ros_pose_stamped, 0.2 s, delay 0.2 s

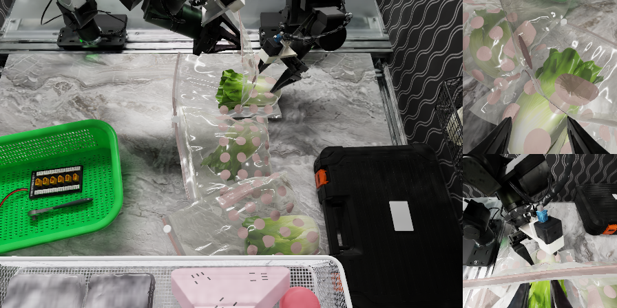R 203 130 219, 0 88 -47, 100 -1 -2, 23. L 209 210 91, 42 -64 -64, -82 -57 3, 63. Camera 677 113 716, -38 0 -92, 1 100 0
right_pose: {position: {x: 0.2027, y: 0.1297, z: 0.2188}, orientation: {x: -0.612, y: -0.600, z: -0.359, w: 0.369}}
right_gripper: {position: 0.0228}
left_pose: {position: {x: 0.2090, y: 0.2098, z: 0.0913}, orientation: {x: 0.805, y: -0.414, z: 0.370, w: 0.209}}
left_gripper: {position: 0.0627}

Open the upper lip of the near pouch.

right_pose: {position: {x: 0.2075, y: 0.1032, z: 0.2103}, orientation: {x: -0.607, y: -0.601, z: -0.369, w: 0.365}}
right_gripper: {position: 0.0591}
left_pose: {position: {x: 0.2013, y: 0.2144, z: 0.0804}, orientation: {x: 0.822, y: -0.407, z: 0.343, w: 0.202}}
left_gripper: {position: 0.0628}
